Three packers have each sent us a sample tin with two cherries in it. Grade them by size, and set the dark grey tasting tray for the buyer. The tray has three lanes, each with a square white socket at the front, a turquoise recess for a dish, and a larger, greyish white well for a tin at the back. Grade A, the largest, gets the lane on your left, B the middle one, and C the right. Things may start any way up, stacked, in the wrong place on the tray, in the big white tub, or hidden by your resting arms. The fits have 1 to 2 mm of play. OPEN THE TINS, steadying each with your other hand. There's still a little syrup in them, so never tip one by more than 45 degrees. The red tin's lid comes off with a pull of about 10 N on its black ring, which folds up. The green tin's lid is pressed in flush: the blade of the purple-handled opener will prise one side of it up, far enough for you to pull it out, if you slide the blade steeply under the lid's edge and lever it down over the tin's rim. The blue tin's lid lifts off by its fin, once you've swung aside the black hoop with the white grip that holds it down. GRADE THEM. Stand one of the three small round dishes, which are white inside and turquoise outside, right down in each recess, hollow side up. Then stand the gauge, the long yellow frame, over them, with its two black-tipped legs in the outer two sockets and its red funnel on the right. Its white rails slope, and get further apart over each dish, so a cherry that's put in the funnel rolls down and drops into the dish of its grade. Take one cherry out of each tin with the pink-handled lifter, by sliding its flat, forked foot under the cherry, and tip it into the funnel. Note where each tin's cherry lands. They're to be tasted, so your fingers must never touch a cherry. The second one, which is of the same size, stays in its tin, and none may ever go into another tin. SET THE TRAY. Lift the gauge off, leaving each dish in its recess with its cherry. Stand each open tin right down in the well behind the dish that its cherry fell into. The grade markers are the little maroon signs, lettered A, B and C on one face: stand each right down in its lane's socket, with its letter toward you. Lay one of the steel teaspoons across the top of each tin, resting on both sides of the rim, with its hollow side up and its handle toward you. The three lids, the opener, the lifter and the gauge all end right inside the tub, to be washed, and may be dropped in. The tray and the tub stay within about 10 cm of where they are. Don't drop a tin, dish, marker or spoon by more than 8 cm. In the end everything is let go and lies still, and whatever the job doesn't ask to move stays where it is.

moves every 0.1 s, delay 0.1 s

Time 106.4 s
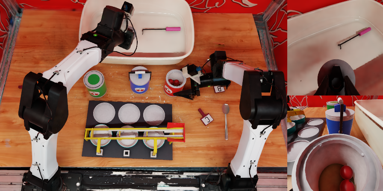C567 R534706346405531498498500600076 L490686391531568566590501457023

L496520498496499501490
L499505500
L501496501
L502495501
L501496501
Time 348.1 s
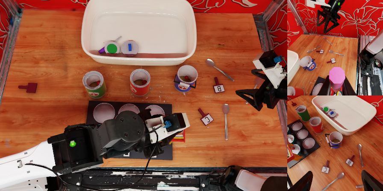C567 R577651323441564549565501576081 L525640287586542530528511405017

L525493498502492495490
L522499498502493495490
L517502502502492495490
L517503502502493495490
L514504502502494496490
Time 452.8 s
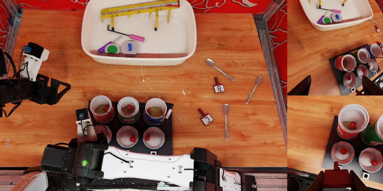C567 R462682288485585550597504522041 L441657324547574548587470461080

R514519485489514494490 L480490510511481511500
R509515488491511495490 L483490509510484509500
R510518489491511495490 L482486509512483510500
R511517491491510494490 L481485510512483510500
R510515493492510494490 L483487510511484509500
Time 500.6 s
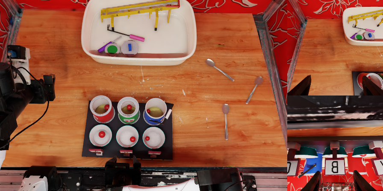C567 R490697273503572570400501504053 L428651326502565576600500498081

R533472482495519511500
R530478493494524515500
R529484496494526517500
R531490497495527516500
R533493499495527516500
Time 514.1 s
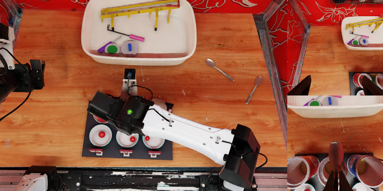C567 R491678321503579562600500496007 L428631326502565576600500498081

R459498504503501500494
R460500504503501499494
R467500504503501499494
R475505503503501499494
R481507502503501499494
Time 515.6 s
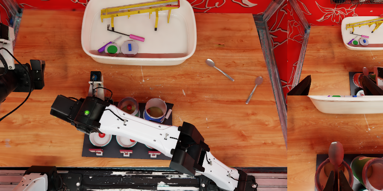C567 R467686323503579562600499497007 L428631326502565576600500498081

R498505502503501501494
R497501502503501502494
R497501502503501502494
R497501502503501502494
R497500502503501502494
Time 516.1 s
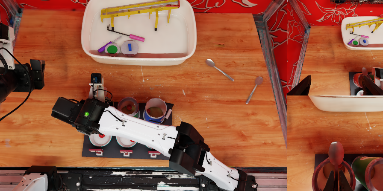C567 R467689323503578562600498497007 L428631326502565576600500498081

R498499501
R498499500
hold
hold
hold
hold
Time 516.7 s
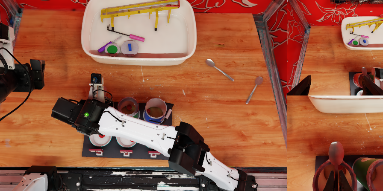C567 R467690323503577564600499496007 L428631326502565576600500498081

hold
hold
hold
R500499499499499500514
R500499499499499500514
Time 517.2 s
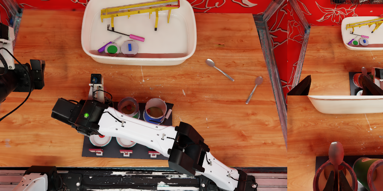C567 R467690323503576564600500496007 L428631326502565576600500498081

R500499499499499500511
R499497500
R499497500
R499497500
R500485491
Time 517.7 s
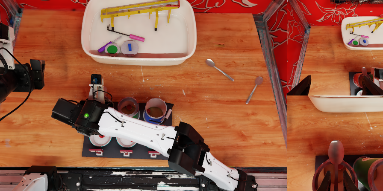C567 R467690323503577564600499496019 L428631326502565576600500498081

R500473481
R511465484
R524463493
R539473510
R544482522
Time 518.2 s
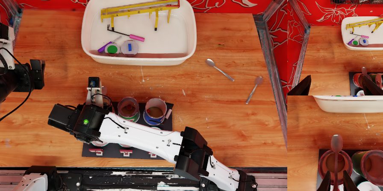C567 R468683317501577563600500499019 L428631326502565576600500498081

R543491530
R537497531
R533499529502498502500
R531497528502496503500
R520494522502496504500
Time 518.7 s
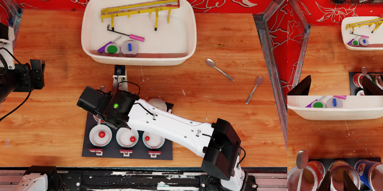C567 R488682326506578562600496496019 L428631326502565576600500498081

R519493523502492504500
R522496523501488504500
R529500523499484502500
R518495520500487503500
R516494521501486504500
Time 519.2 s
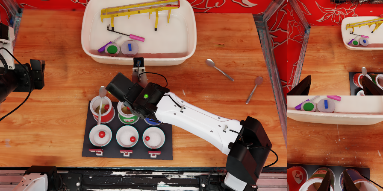C567 R502683333500580560600497504019 L428631326502565576600500498081

R518498520501484503500
R527502520499481502500
R521498520500485502500
R518496520501484503500
R519498519501482502500
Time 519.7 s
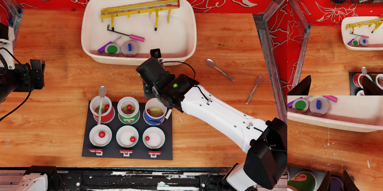C567 R513684340492582557599498517019 L428631326502565576600500498081

R526502519500481502500
R522500517501485502500
R520499517502483502500
R520499516501481502500
R527501518501480501500
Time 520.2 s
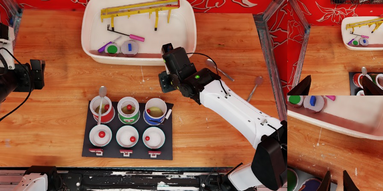C567 R525687346482584551594499535019 L428631326502565576600500498081

R522499516501484501500
R521501514501483501500
R522503514501481501500
R529506516500480501500
R524507514499484500500
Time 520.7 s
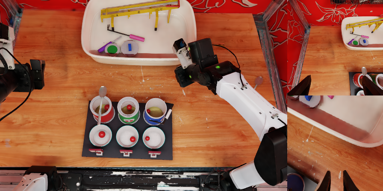C567 R539687351474584547587499549019 L428631326502565576600500498081

R522510513498482499500
R522510513498480499500
R529511515498479500500
R525509512498483500500
R524510510497484501500
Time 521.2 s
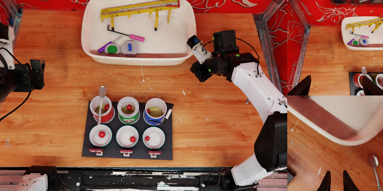C567 R553691357469586541578498563019 L428631326502565576600500498081

R524511508497484501500
R530513510497484501500
R525512507497488501500
R526514505498491502500
R527514505498493503500
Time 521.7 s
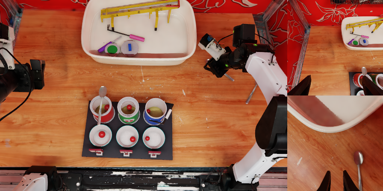C567 R566694361467588535569498572019 L428631326502565576600500498081

R530515507499495503500
R527513507499496503500
R522513505499497503500
R516512504499496504500
R512513504499496504500
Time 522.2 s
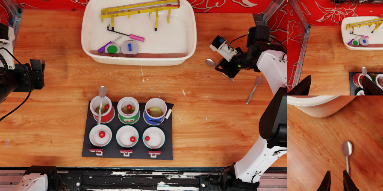C567 R578698363467588533567498574019 L428631326502565576600500498081

R511513504498497504500
R510512503498498504500
R508509503499498504500
R506508502499498505500
R506508502499499505500
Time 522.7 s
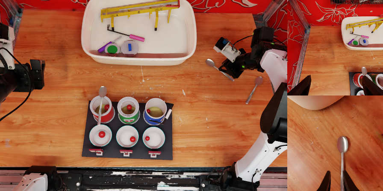C567 R582701364466588532566498576019 L428631326502565576600500498081

R506509503499499505500
R506509502499499504500
R503508503499499504500
R501506503499499504500
R500505503499499504500
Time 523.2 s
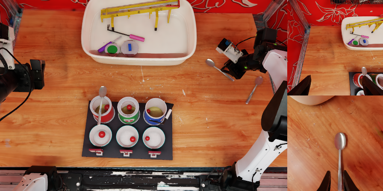C567 R585703364465588532565498576019 L428631326502565576600500498081

R499504502499499504500
R499504502499499505500
R499505501499500505500
R499505500498500504500
R499503499
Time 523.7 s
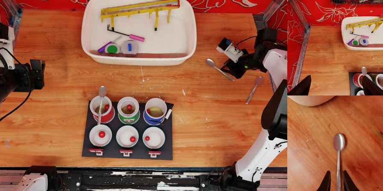C567 R585704365463587532565499576019 L428631326502565576600500498081

hold
hold
hold
hold
hold
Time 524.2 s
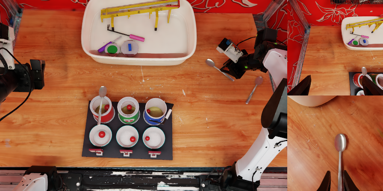C567 R585704365462587531565501576019 L428631326502565576600500498081

R500507506501502500509
R499513510501503500509
R498517513501503500505
R499513510501503500500
R500506507501503499500
R499501506
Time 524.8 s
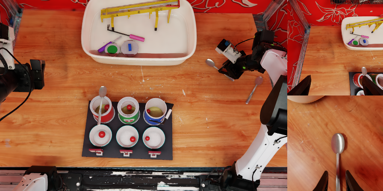C567 R585708366462587531566502575027 L428631326502565576600500498081

R499500505
R497504505
R496507506
R495510506
R496513504
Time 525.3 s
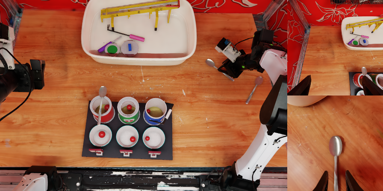C567 R585708368462586533567501574027 L428631326502565576600500498081

R497512503
R498512502
R497513502
R497513501
R498512500
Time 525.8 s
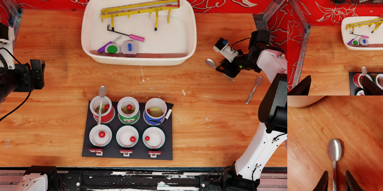C567 R584711370462586534567501574027 L428631326502565576600500498081

R499510498
R500509497
R500509497
R500509496
R499509496
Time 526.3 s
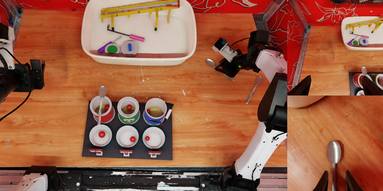C567 R584711371462586534567500574027 L428631326502565576600500498081

R499508496
R499505498
hold
hold
hold
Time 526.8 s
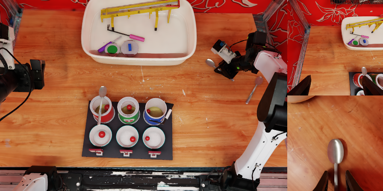C567 R583714370463587533567501574027 L428631326502565576600500498081

hold
hold
R500500500500500501472
R500500500500500501472
R500500500500500501490
R500500500500500500494
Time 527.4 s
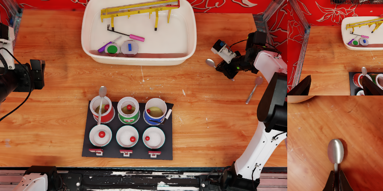C567 R583714370463587533568501574007 L428631326502565576600500498081

R500500500500500500494
R500500500500500500494
R500487499
R499473498
R490456490
R481438483
R469428476504504500494
R461426469505509500494
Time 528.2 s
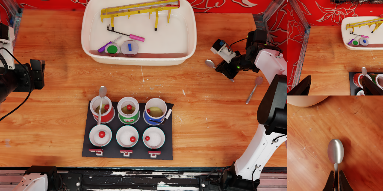C567 R580707366463588530568503574007 L428631326502565576600500498081

R462442466502512500494
R467457469500513500494
R474467474500514500494
R485478482500512500494
R484476483501512500494
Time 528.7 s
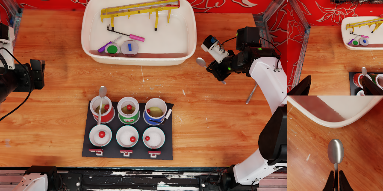C567 R564690355466587535574502567007 L428631326502565576600500498081

R481472483502512500494
R474469478503512500494
R481471483504510500494
R482472483504511500494
R480476482503512499494
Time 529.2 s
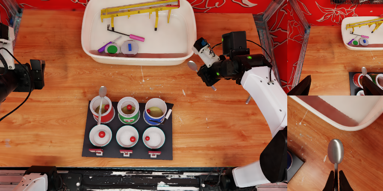C567 R554684348469587538580503560007 L428631326502565576600500498081

R473476478502513499494
R481477483503510500494
R483477485504512500494
R482478483504513500494
R474477479503514500494
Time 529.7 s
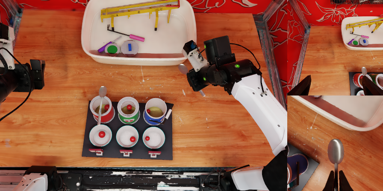C567 R544680342473588539585503553007 L428631326502565576600500498081

R481478484504511501494
R483479487504513501494
R480477488505514501494
R472474485506515501494
R478473491506512502494
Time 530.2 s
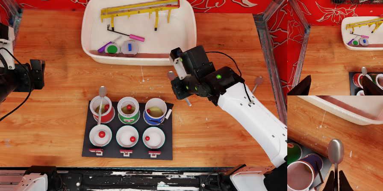C567 R530679333479590539590502544007 L428631326502565576600500498081

R480475495506514502494
R478481495505515501494
R470484491505516501494
R477486493505512501494
R480487496505514501494
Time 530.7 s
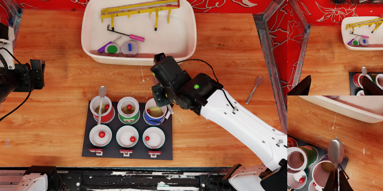C567 R516676326483589542594502535007 L428631326502565576600500498081

R478488497505516501494
R469489496506517501494
R476489496505512501494
R479493499505514501494
R478495501505516501494
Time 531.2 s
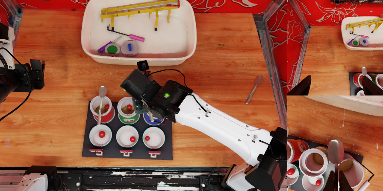C567 R504678321488589543597501524007 L428631326502565576600500498081

R470498501506517501494
R477497499506513501494
R486501502505514501494
R493501506506515501494
R491502508506515501494
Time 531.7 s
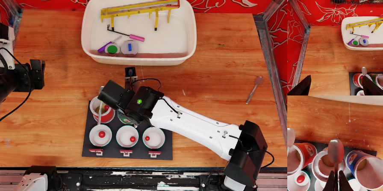C567 R494683319495590544599500512007 L428631326502565576600500498081

R490503506506513501494
R492499505506510501494
R497492507506508501494
R500486508507505501494
R501485508506504501494
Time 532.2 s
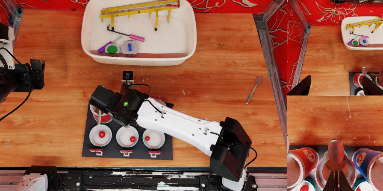C567 R490689319501589545600500499007 L428631326502565576600500498081

R502486507506502500494
R501486507506502500494
R501486507506501500494
R501491506505501500494
R501497504503501500494
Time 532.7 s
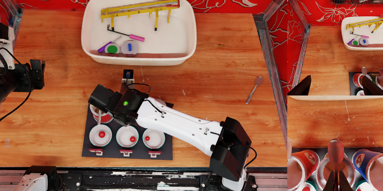C567 R490688321501588547600500497007 L428631326502565576600500498081

R500503502
R500506501
R500506500
R500509500
R500511500
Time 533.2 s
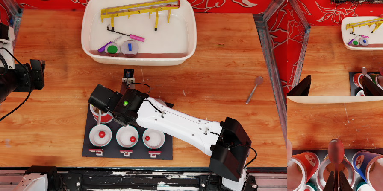C567 R491688321502587549600500496007 L428631326502565576600500498081

R500510500
R500508500
R500506500
R500506500
R501506499
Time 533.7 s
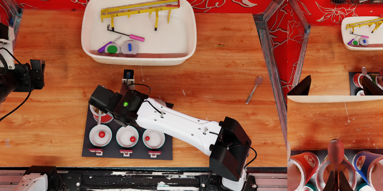C567 R490689321501587549600501496007 L428631326502565576600500498081

R501506499
R501505499
hold
hold
hold
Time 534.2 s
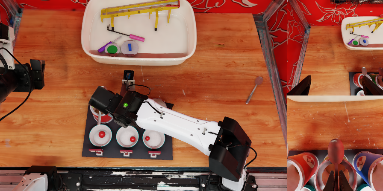C567 R491690321502587550600500496007 L428631326502565576600500498081

hold
hold
hold
hold
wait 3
R500502500500500500514
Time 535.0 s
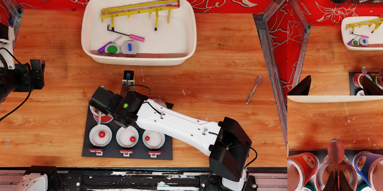C567 R491690321502587550600501496007 L428631326502565576600500498081

R500502499500500500514
R500501499499500500511
R498496501
R497495501
R497495501
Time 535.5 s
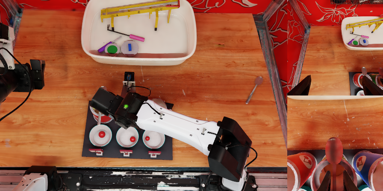C567 R491691321502587549600500496019 L428631326502565576600500498081

R498482493
R499470485
R508463492500504500500
R519459502500509499500
R534471515500511498500
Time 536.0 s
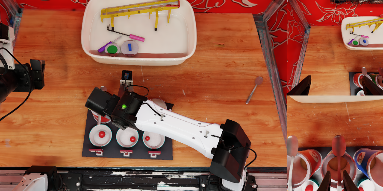C567 R489684319501587549600502495019 L428631326502565576600500498081

R545483522500511498500
R552494524500510497500
R540493515500506498500
R535492511501504499500
R536493511502503500500
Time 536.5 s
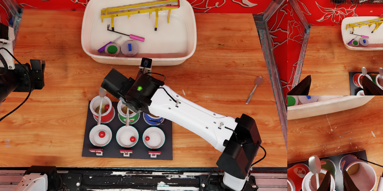C567 R503681328510588547598500480019 L428631326502565576600500498081

R543496512502503500500
R534494512502503501500
R532493512503502502500
R532495511503502502500
R540499509502502502500
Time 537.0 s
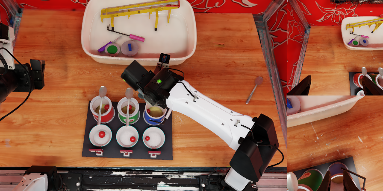C567 R516682332514587546597498474019 L428631326502565576600500498081

R531496509502501502500
R531495510503501502500
R531497510503501502500
R539500509502502502500
R531498508502501502500
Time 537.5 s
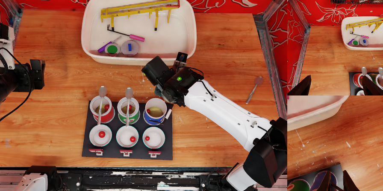C567 R531685335517588545595498469019 L428631326502565576600500498081

R530497508503501502500
R531498508503501502500
R538501508503501501500
R531499507503501501500
R530499507503500501500
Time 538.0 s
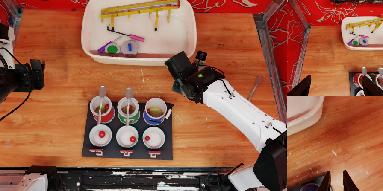C567 R547687338520588543592498462019 L428631326502565576600500498081

R531499508503500501500
R538502508503501501500
R530499506503501501500
R528499506504500501500
R530499506504500501500
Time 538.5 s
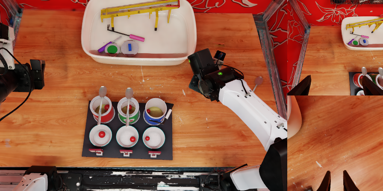C567 R561690340523588542590498456019 L428631326502565576600500498081

R538502506504501501500
R530499506504500501500
R528499506504499501500
R530500506504499501500
R537502505504500501500
